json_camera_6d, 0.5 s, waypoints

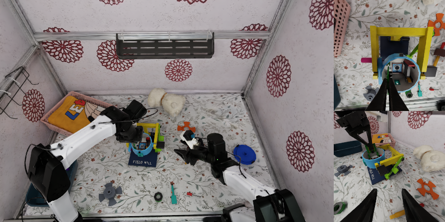R 60 157 843, -77 -15 62, 55 -64 53, 50. L -147 124 853, 5 40 92, 100 4 -7, 2. Camera 900, 0 -65 -76
{"right": {"position": [0.060, 0.157, 0.843], "rotation": [-0.321, -0.751, -0.577, 0.549, -0.644, 0.533], "gripper": 0.050}, "left": {"position": [-0.147, 0.124, 0.853], "rotation": [0.058, -0.917, 0.393, 0.997, 0.035, -0.066], "gripper": 0.002}}

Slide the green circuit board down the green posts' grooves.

{"right": {"position": [0.059, 0.157, 0.843], "rotation": [-0.321, -0.751, -0.577, 0.549, -0.644, 0.533], "gripper": 0.050}, "left": {"position": [-0.147, 0.128, 0.859], "rotation": [0.060, -0.924, 0.377, 0.997, 0.040, -0.060], "gripper": 0.000}}
